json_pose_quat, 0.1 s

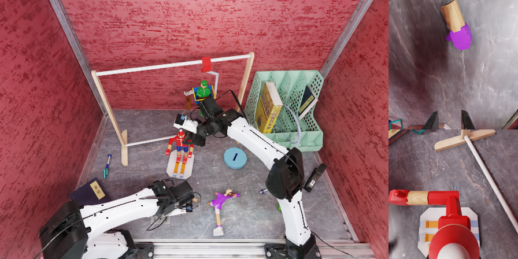R 390 96 203, 12 68 -72, 99 -14 3, 26. L 141 196 80, 24 23 -94, -97 -4 -26, 23. Camera -119 73 890, 63 -1 -77, 0 -100 2
{"right": {"position": [0.390, 0.096, 0.203], "rotation": [0.234, -0.698, -0.611, -0.291], "gripper": 0.026}, "left": {"position": [0.141, 0.196, 0.080], "rotation": [0.167, -0.722, 0.671, -0.011], "gripper": 0.023}}

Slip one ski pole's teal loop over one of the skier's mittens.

{"right": {"position": [0.391, 0.102, 0.194], "rotation": [0.251, -0.697, -0.608, -0.287], "gripper": 0.000}, "left": {"position": [0.116, 0.205, 0.067], "rotation": [0.067, -0.806, 0.588, 0.027]}}
